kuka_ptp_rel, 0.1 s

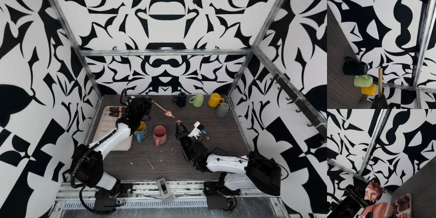R joints 59 76 26 60 40 54, 278 -57 268, 94 31 15, 27 -41 -87, 17. L joints -26 87 64 9 -7 -86, 446 105 279, 91 -33 -25, 20 -18 96, 3. Camera -128 41 909, 62 -2 -78, -2 -100 1

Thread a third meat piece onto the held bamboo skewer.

R: PTP_REL {A1 -0.04, A2 -0.24, A3 0.16, A4 -0.53, A5 -0.05, A6 0.22}
R: GRIP(13.5)
L: GRIP(0.0)
